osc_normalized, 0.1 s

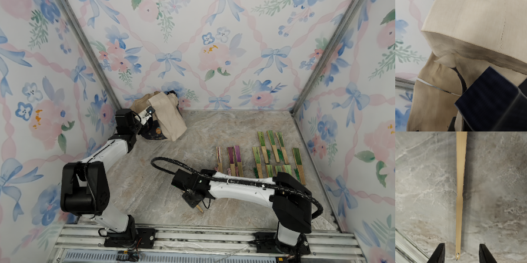R 156 49 85, 19 19 -96, 73 -68 1, 33. L 500 328 215, 92 6 -39, -27 -62 -74, 6. Camera -94 2 850, 62 4 -78, 3 -100 -3

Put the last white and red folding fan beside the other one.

[0.001, -0.004, -0.004, 0.000, 0.000, 0.000, 0.31, 0.000, 0.000, 0.000, 0.000, 0.000, 0.000, 1.00]
